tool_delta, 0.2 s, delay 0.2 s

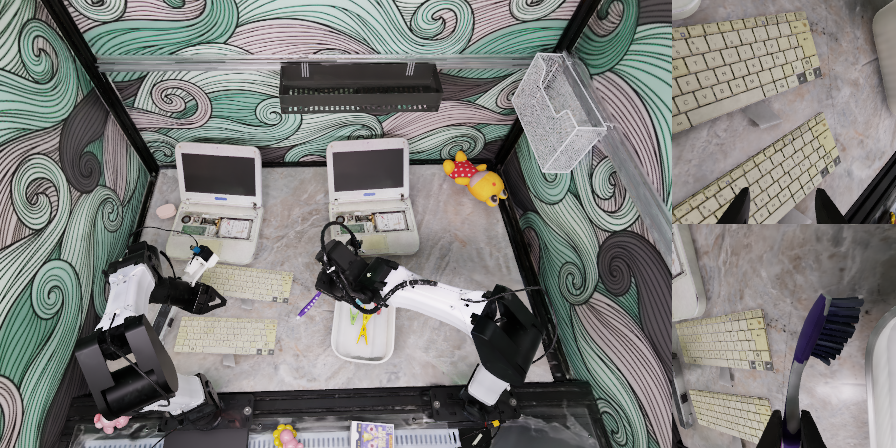R -15 872 376, -42 85 33, 83 50 -24, 12. L -274 876 337, 58 80 16, 77 -48 -41, 39. Camera 987, 1 84 53, 100 -1 0

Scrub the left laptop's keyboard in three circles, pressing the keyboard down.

R493460541515512519488 L514535532470498507501
